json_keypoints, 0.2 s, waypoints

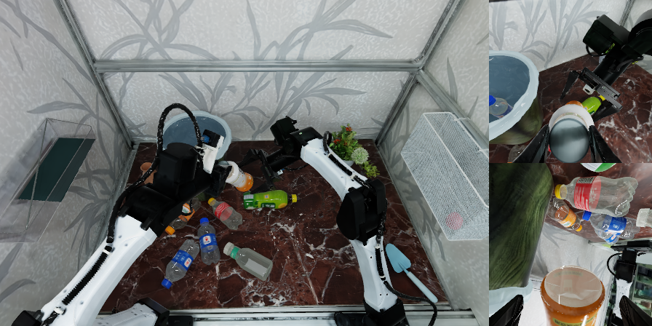R 389 43 208, -19 82 -54, -88 -38 -27, 90. L 324 115 350, 75 -48 -45, -51 -86 6, 39. Camera -109 60 886, 64 -1 -77, -1 -100 0
{"right": {"points": [412.1, -55.7, 272.6, 437.5, 64.0, 223.1, 340.3, 21.7, 193.3]}, "left": {"points": [233.2, 172.3, 404.0, 308.7, 89.8, 351.5, 338.6, 140.1, 348.3]}}

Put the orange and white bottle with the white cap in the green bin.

{"right": {"points": [413.2, -61.8, 259.1, 426.6, 62.3, 215.3, 347.9, 3.1, 164.2]}, "left": {"points": [235.4, 195.2, 425.8, 315.8, 127.2, 367.4, 326.1, 144.2, 365.3]}}
